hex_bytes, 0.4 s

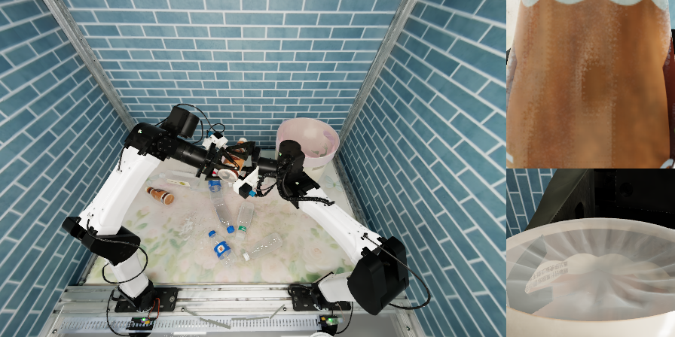R -65 426 384, -97 1 25, -1 -100 0, 94. L -61 424 338, 86 50 -8, 49 -86 -10, 55. Camera 797, 1 77 64, 100 -1 0

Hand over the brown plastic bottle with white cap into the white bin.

8008007FA8008008000058008008008008008009F5
